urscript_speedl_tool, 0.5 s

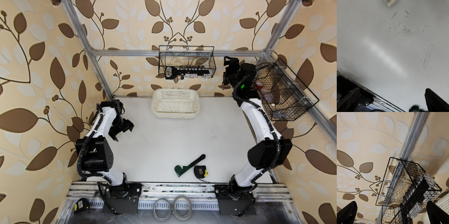R 309 436 666, -10 3 99, 26 97 0, 92. L -275 734 413, 2 100 -5, 70 2 71, 89. Camera 890, -1 78 62, 100 1 0

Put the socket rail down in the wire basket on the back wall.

speedl(in_tool([0.001, -0.001, -0.001, 0.00, -0.01, 0.01]), a=5) # right
rq_move(0) # right
speedl(in_tool([0.000, 0.000, 0.000, 0.00, 0.00, 0.00]), a=5) # left
rq_move(7) # left
